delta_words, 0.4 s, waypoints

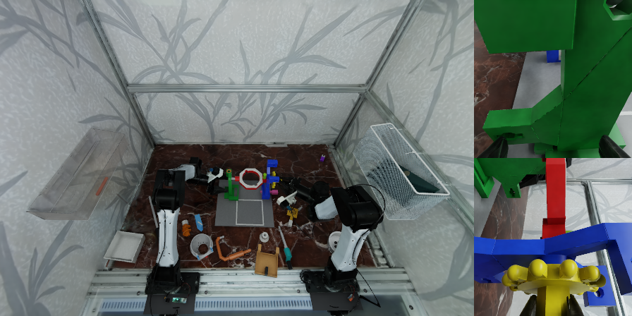R 193 755 496, -84 -2 55, 2 -100 -1, 24. L -54 844 530, 96 28 -5, -6 2 -100, 72. Camera 894, 0 77 64, 100 0 0

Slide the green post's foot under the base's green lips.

R left 1 near 1 tipleft 1 close 24 L left 1 up 1 near 1 tipnear 1 open 1
